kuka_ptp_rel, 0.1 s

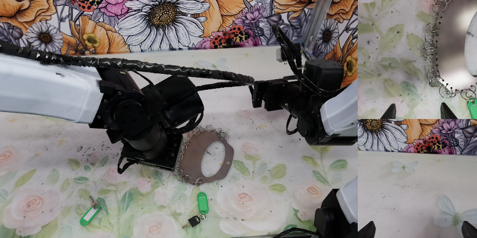R joints -5 90 20 52 -13 -2, 386 -296 101, 94 16 -30, 15 -99 -3, 93. L joints -65 100 67 -42 -15 -43, 192 -11 72, 35 -13 -93, -34 -94 0, 48. Camera -137 -39 512, 71 -3 -71, -6 -100 -2

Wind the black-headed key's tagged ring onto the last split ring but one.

L: PTP_REL {A1 -0.55, A2 0.90, A3 1.11, A4 -0.64, A5 0.60, A6 -0.45}
L: GRIP(39.7)
